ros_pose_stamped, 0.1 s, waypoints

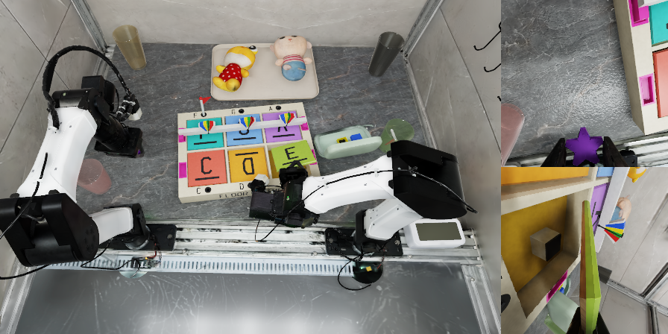R 183 -121 107, 91 -14 -38, 40 25 88, 8. L 191 310 146, 14 -10 -98, -13 -99 8, 28. Camera -197 -1 840, 45 1 -89, 2 -100 1
right_pose: {position: {x: 0.1834, y: -0.1206, z: 0.1066}, orientation: {x: 0.538, y: 0.634, z: 0.294, w: 0.472}}
right_gripper: {position: 0.0079}
left_pose: {position: {x: 0.1910, y: 0.3102, z: 0.1457}, orientation: {x: 0.994, y: -0.061, z: 0.075, w: 0.044}}
left_gripper: {position: 0.0277}

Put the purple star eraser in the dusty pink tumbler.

right_pose: {position: {x: 0.1851, y: -0.1179, z: 0.1101}, orientation: {x: 0.548, y: 0.624, z: 0.306, w: 0.466}}
right_gripper: {position: 0.0000}
left_pose: {position: {x: 0.1644, y: 0.3990, z: 0.1354}, orientation: {x: 0.999, y: 0.048, z: 0.014, w: 0.015}}
left_gripper: {position: 0.0243}
